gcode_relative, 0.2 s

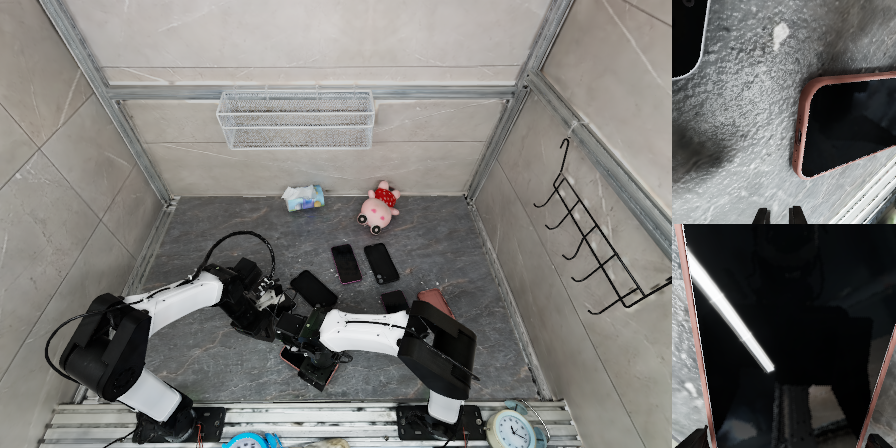R 119 -32 27, -2 -2 -100, 86 -51 -1, 72. L 190 118 50, -25 -44 -86, -40 -77 50, 11. Camera -117 -57 888, 64 -1 -77, -1 -100 0

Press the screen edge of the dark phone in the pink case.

T1 G91 G1 X0.5 Y0.8 Z0.1 A0.0 B0.0 C0.0 S71.9
T2 G91 G1 X0.0 Y0.0 Z0.0 A0.0 B0.0 C0.0 S11.1
